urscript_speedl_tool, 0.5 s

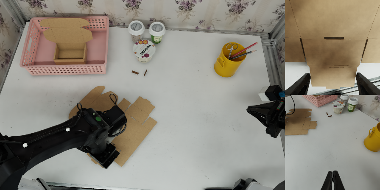R 337 663 275, -63 57 53, 65 1 76, 0. L -146 810 170, -8 99 -12, 80 -1 -60, 76. Camera 842, 0 90 44, 100 0 0

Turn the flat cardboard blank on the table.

speedl(in_tool([0.000, 0.000, 0.000, 0.00, 0.00, 0.00]), a=5) # right
rq_move(255) # right
speedl(in_tool([0.135, 0.100, -0.018, 0.12, 0.00, 0.98]), a=5) # left
rq_move(46) # left
